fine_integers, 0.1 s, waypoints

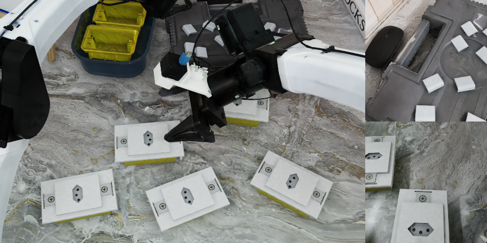R 299 20 128, -11 83 -54, 99 12 -2, 89. L 546 -1 163, 38 -66 -64, -87 -50 0, 39. Camera -110 3 746, 54 -1 -84, -1 -100 1
29948,1991,12771,-15033,-16833,-7985,8869,54561,-83,16287,21819,-12626,10147,3882

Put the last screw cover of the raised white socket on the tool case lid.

29937,2001,12796,-15024,-16852,-7964,8960,54633,-148,15534,22002,-12511,10040,3936
